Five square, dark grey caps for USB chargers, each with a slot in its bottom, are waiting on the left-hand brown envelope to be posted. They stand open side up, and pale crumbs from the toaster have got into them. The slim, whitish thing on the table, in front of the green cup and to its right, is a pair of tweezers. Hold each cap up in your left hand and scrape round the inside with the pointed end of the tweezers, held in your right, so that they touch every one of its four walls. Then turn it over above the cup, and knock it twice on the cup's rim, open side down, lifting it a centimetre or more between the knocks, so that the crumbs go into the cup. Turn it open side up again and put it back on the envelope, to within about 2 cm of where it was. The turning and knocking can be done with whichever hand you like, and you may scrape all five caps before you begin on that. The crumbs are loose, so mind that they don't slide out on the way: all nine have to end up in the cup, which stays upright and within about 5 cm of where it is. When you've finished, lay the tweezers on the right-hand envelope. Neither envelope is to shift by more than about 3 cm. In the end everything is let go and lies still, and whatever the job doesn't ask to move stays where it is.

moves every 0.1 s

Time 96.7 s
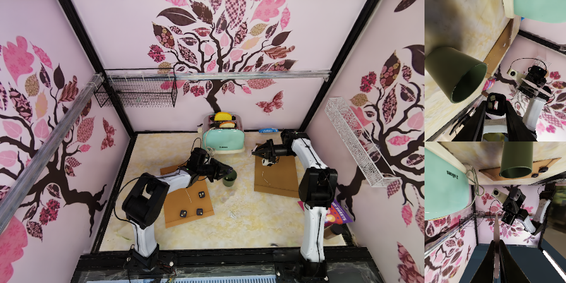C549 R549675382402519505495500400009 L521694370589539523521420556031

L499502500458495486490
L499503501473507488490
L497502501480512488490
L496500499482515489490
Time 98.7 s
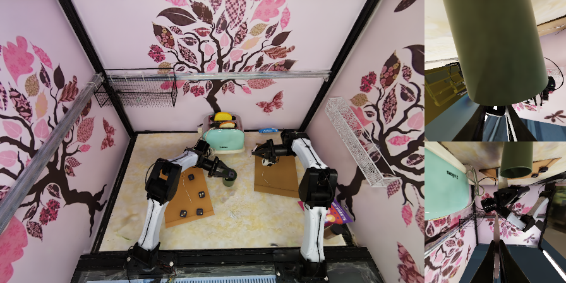C549 R549675382402519505495500400009 L523697365592518466538475589031

L497502485487502502490
L496501487490501501490
L497500490492501500490
L497500491493501500490
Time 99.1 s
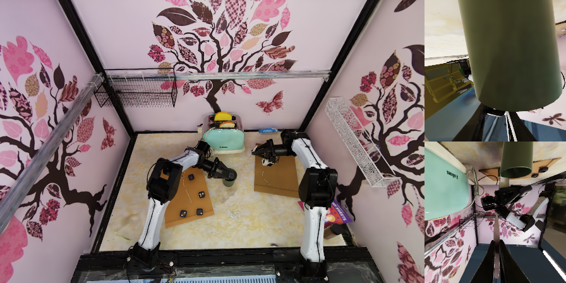C549 R549675382402519505495500400009 L523697363592518464539480590031

L497500491493501500490
L498500493494501500490
L499500495496500500490
L500501498
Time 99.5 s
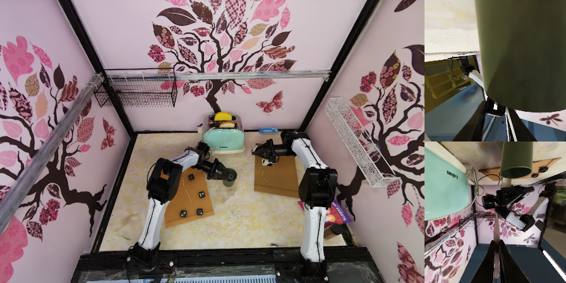C549 R549675382402519505495500400009 L522697362591516463540484590031

hold
hold
hold
hold
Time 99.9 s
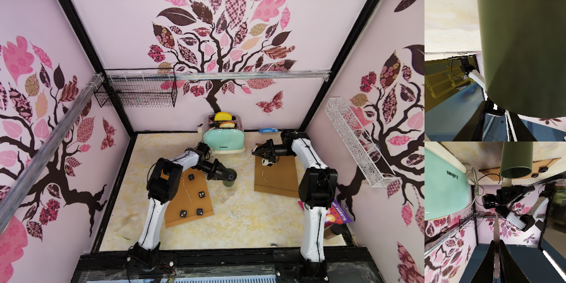C549 R549675382402519505495500400009 L522697361591516463540485591031

hold
hold
hold
hold
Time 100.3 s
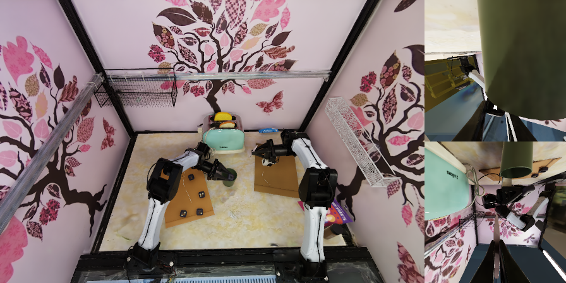C549 R549675382402519505495500400009 L522698362591516463539485591031

L500503499501500502490
L500507499502500504490
L498516502505499510490
L496525505507497515490
L494530507508497518490
L493530508509497519490
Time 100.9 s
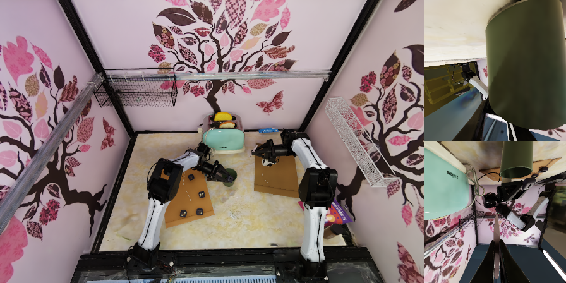C549 R549675382402519505495500400009 L522703362590526465540486591031

L495521508508497514490
L496514506506498510490
L499500502502500502490
L501488498498501494490
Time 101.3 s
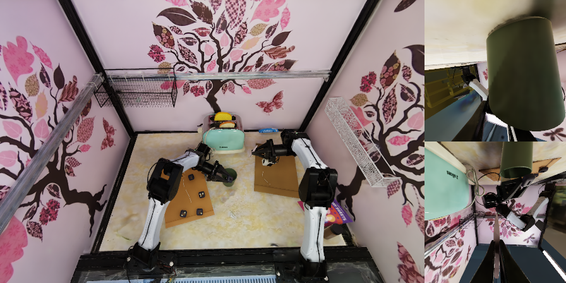C549 R549675382402519505495500400009 L521704362589529466540485591031

L502480496496502490490
L503471494494503485490
L502476495495502488490
L501483498497502491490
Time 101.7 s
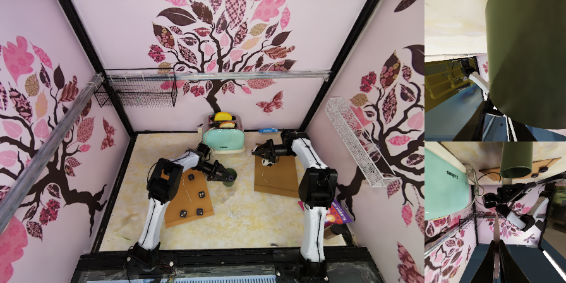C549 R549675382402519505495500400009 L522699361591518463540486591031

L499501502503500502490
L497517506507498512490
L495527510509497518490
L493533512511496521490
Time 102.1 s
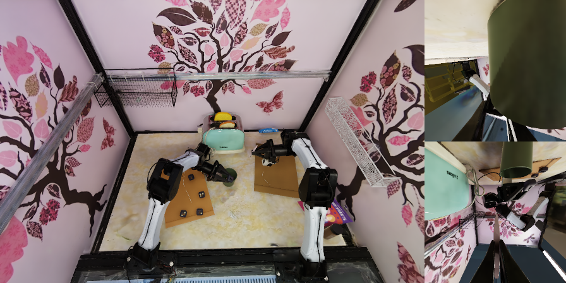C549 R549675382402519505495500400009 L522702361590525464540486591031

L494525510509497516490
L496517508507498511490
L499500503502499501490
L502488499499501494490
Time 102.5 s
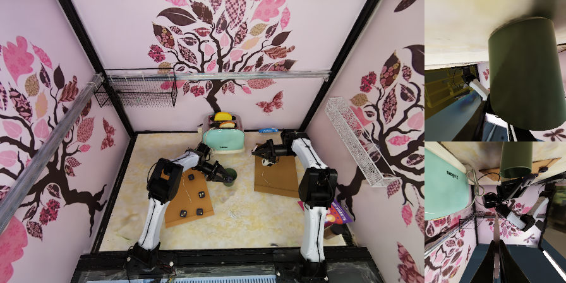C549 R549675382402519505495500400009 L521704362589529465540486591031

L503481497497502490490
L503474495495502486490
L503478496496502489490
L501484498498501492490
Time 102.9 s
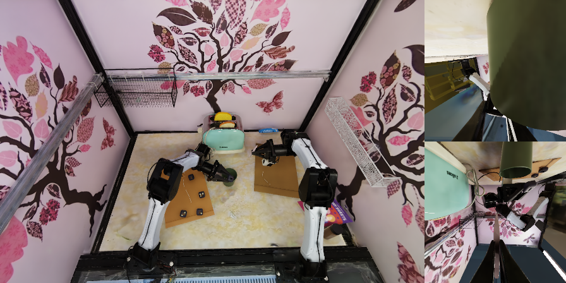C549 R549675382402519505495500400009 L522700361591519463540486591031

L501489500500501496490
L501492500
L500493500
L500493501
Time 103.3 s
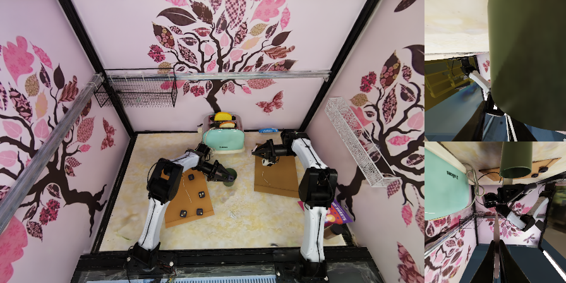C549 R549675382402519505495500400009 L522699361591517462540486591031

L501494501
L501495502
L500497501
L500498501
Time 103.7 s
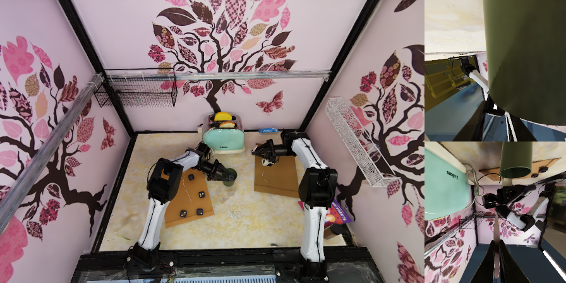C549 R549675382402519505495500400009 L522698361591516462540485590031

hold
hold
hold
hold
L493495490507501497490
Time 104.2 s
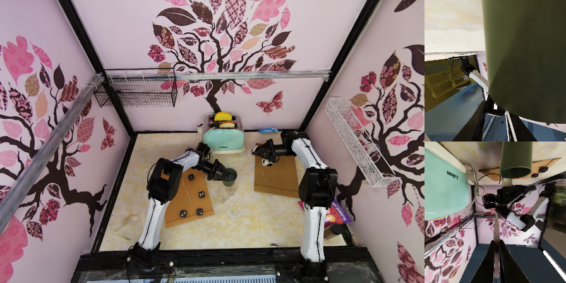C549 R549675382402519505495500400009 L522698361591516462540484590031

L486490481514502494490
L478485470519503491490
L475479466523504490490
L480483474519503492490
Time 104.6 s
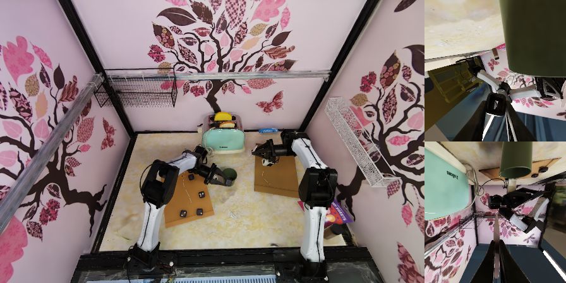C549 R549675382402519505495500400009 L518693352591516461542466584031

L486491486534505486490
L491498494549507479490
L494502497563510474490
L495502498570511470490
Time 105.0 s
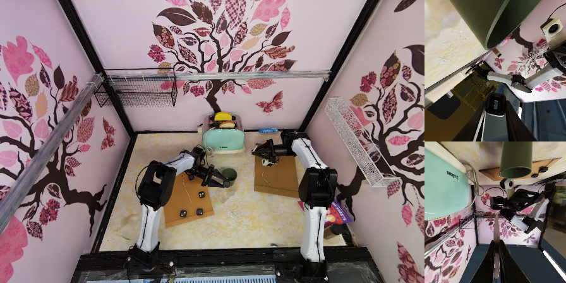C549 R549675382402519505495500400009 L516692350591516461537426556031

L495501499575512469490
L496501499577512468490
L496501500578512467490
L496501500579512467490
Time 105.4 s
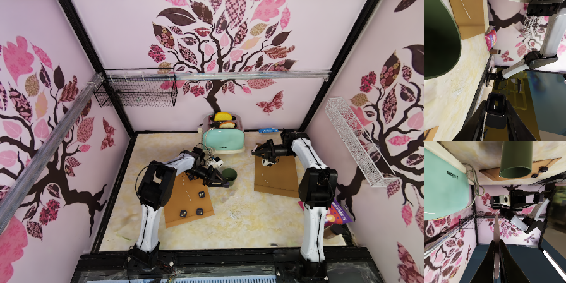C549 R549675382402519505495500400009 L516692349591516461512401488031

L496500500580512466490
L496500500580512466490
L496499500581513466490
L496499501581513466490
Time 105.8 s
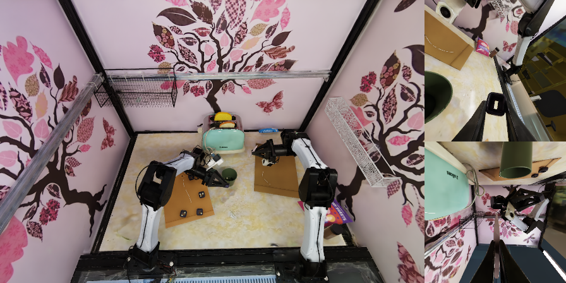C549 R549675382402519505495500400009 L516692349590516460482430431031

L483493502562507477490
L470487504542500487490
L465485504525496495490
L459488502516494500490
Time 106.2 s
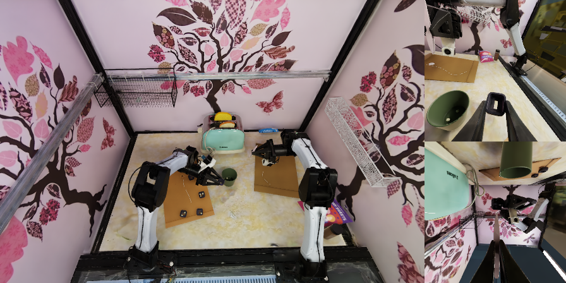C549 R549675382402519505495500400009 L510688351593516466470476408031

L457497499511494504490
L457505496507494506490
L454510495506493507490
L454512494507494508490
